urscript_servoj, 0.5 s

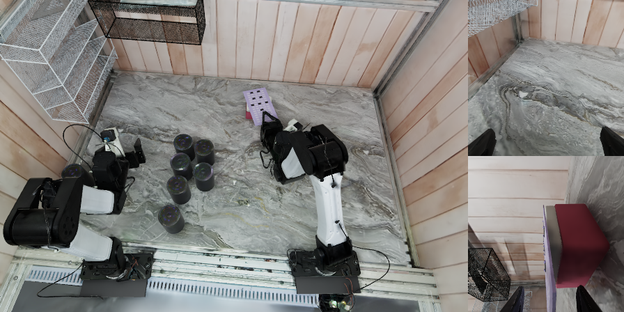R joints 18 133 47 82 3 90, 499 -157 57, 97 24 -7, -7 -1 -100, 45. L joints 0 89 14 59 -7 -4, 369 324 94, 95 12 -27, 14 -99 4, 93. Camera -120 -24 871, 49 -2 -87, -2 -100 1
servoj([0.3132, 2.3185, 0.8290, 1.4308, 0.0570, 1.5697]) # right
rq_move(132) # right
servoj([0.0076, 1.5510, 0.2468, 1.0264, -0.1232, -0.0753]) # left
rq_move(0) # left

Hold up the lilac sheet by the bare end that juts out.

servoj([0.3087, 2.3171, 0.8251, 1.4412, 0.0532, 1.5589]) # right
rq_move(136) # right
